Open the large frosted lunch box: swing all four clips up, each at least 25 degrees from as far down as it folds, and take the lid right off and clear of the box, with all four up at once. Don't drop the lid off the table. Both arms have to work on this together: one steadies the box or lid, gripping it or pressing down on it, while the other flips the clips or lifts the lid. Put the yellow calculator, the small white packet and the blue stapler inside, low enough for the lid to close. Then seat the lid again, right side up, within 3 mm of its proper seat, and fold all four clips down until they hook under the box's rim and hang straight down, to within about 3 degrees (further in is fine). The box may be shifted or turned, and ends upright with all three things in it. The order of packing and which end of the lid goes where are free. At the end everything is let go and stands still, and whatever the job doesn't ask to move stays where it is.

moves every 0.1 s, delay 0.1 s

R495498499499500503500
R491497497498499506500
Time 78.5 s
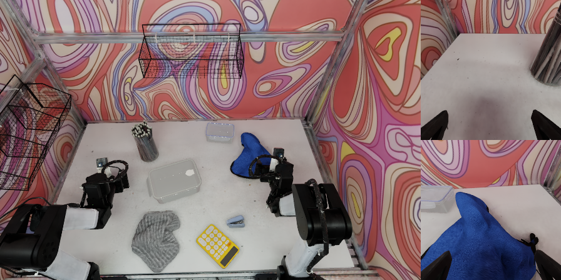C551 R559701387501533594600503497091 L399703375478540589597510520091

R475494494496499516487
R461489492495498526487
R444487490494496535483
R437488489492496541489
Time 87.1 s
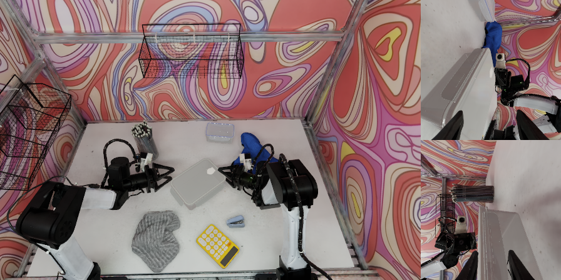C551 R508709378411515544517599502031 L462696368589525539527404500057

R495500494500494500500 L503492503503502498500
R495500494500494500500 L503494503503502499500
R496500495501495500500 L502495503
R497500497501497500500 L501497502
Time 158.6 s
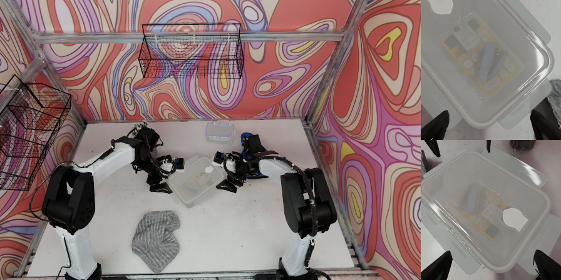C551 R507705369428567514519499598090 L461705364551586496494499400089

R505518503 L497517503
R505516501 L498516502
R504513500 L499515501
R505512499 L499512500
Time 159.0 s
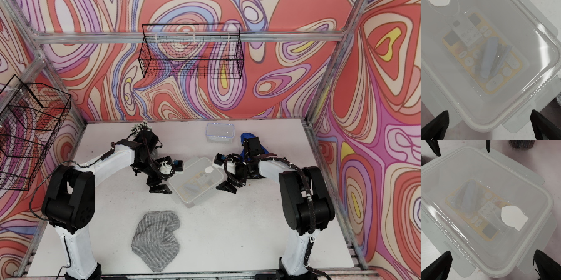C551 R507707370427566516519498598090 L461708365552586498494501400089

R505511499497502499500 L499509500
R505510498497502499500 L499508499
R505510498497502499500 L498508499
R505510498497501499500 L498508499
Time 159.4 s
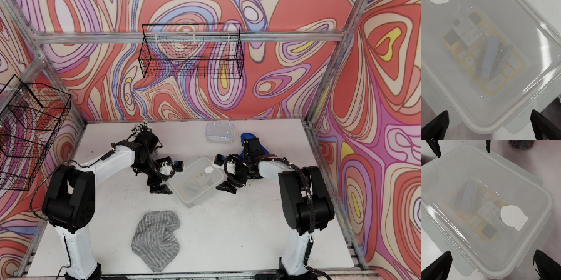C551 R507708370427566516519497598090 L461708365552586498494502400089

R505509498497501498500 L499508499
R504506499498501498500 L499507499
R502503499 L499505499
L500502498
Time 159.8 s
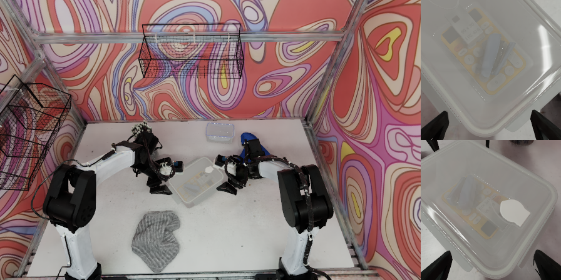C551 R508710370428567515520499598090 L460710366552585498495501400089

R500498500 L500502498
R499497500 L500502498
R499496500 L500501498
R499496500 L500501498
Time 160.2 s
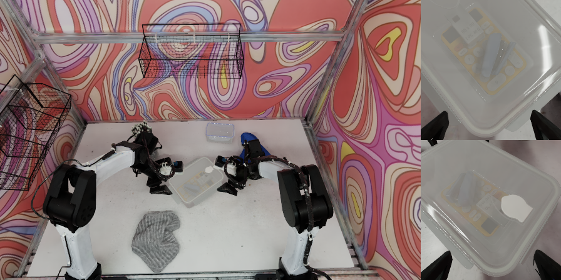C551 R508711370428568515520499598090 L460710366552585498495501400089

R499496501 L500501498
R499496500 L500501498
R499496501 L500501498
R499496500 L500501498
R499496500 L499501498
R498497501 L501503499499499500500
R497498501500501501500 L502504499
R493499501 L506505499
R490500502 L508505500
R488501502 L512503501
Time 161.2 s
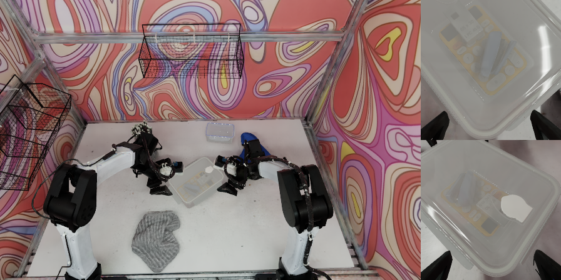C551 R508711370428568515521500598090 L460712365552585497496499400089

R485502501 L515500502
R483502502 L517496503
R483503501 L517493505504500498500
R484503501501499501496 L515490507505500498495
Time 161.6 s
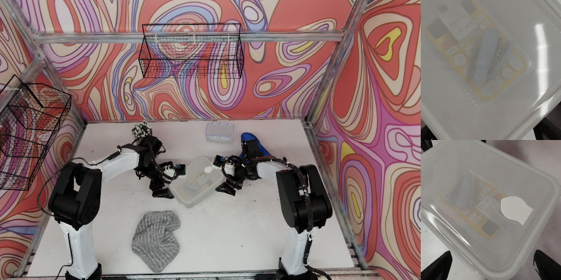C551 R506711370429569516522501597090 L462715364550587495497496400089

R485502501 L515489507505501497495
R487502501501498501488 L515488506505502496489
R488502501501498502490 L515488505505503496491
R489502501502498502493 L514488505504503496493
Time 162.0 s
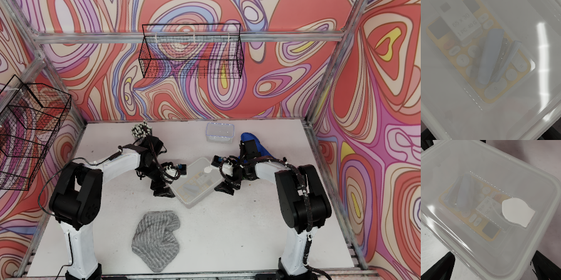C551 R506711370430570516523501597080 L462716364548588496499496400079

R489501501502498502495 L515486505504503495500
R492501500501498502505 L513486505504503494506
R495501500501498502505 L510486505504504494507
R500500500501497503510 L505485505504503494511
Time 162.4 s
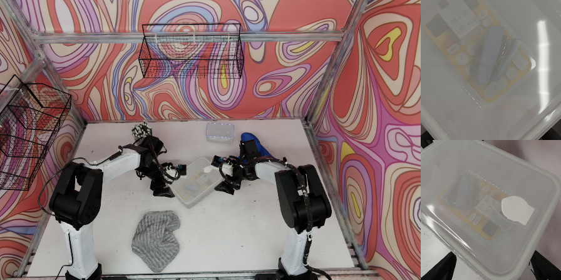C551 R505711370430570516522500597083 L462716364548588495498496400083

R507499500501498502507 L499484507505503494506
R515498499501498503500 L493480504505502489500
R521497498501498503500 L489475500505501484500
R526492497501499506500 L482471501505499480500
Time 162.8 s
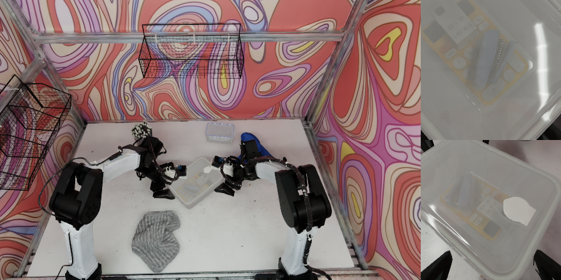C551 R508711370428568515521501598090 L461717361552585492497493400089

R526486495502498508500 L480462508508498477500
R527480493503497511500 L480457514510498475500
R527475492505497512500 L479457514511499474500
R528471492506497513500 L476459513510499474500
